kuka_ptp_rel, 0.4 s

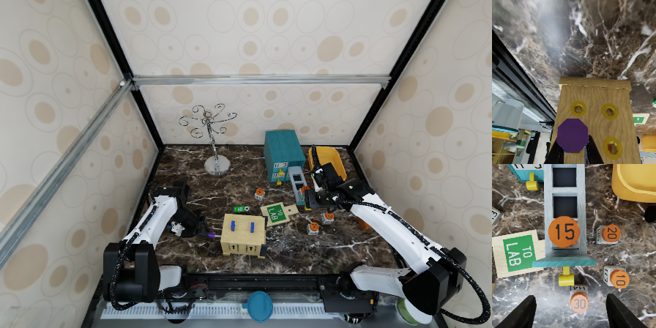R joints 28 71 65 -58 12 21, 271 -201 191, 46 2 -89, 7 -100 2, 64. L joints -2 74 50 -74 31 -85, 161 217 119, -13 -51 -85, 99 -9 -10, 17. Camera -137 68 883, 65 0 -76, 0 -100 1

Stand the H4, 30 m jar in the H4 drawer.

R: PTP_REL {A1 2.63, A2 -9.39, A3 -12.02, A4 2.74, A5 1.75, A6 3.06}
R: GRIP(64.5)
L: GRIP(0.0)
